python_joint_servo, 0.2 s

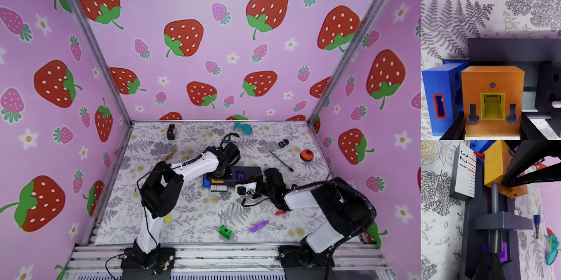R joints 26 94 24 36 -19 -70, 307 -95 45, 55 64 -54, 71 -2 70, 4. L joints -44 116 89 -53 -10 -42, 324 29 69, 24 -1 -97, -3 -100 0, 56. Camera -123 66 883, 64 0 -77, -1 -100 0
right.servo_j([0.458, 1.639, 0.411, 0.624, -0.338, -1.222])
right.gripper.move(0.004)
left.servo_j([-0.769, 2.026, 1.555, -0.917, -0.168, -0.729])
left.gripper.move(0.056)

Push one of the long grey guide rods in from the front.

right.servo_j([0.441, 1.642, 0.408, 0.639, -0.360, -1.231])
left.gripper.move(0.015)
